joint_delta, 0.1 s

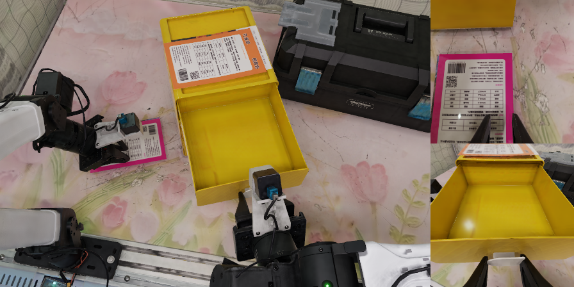R joints 101 73 52 -48 64 66, 101 -34 192, 84 32 -43, 36 -93 1, 38. L joints 11 73 32 -40 32 78, 212 250 41, 23 -52 -82, -93 -36 -3, 25. Camera -107 0 744, 47 7 -88, 16 -99 1

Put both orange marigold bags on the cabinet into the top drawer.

R500500500500500500490 L488450583362489463501
